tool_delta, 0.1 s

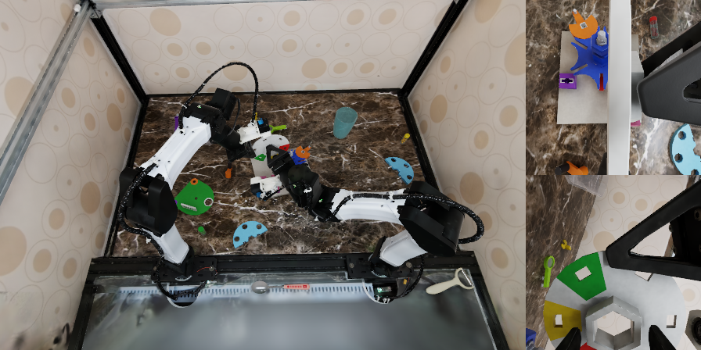R 17 715 452, -45 18 87, -32 -95 3, 55. L -49 728 462, 55 84 5, 22 -9 -97, 4. Camera 923, -2 88 47, 100 2 0

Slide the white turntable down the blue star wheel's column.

R501500505499499500501 L500500500500500500496
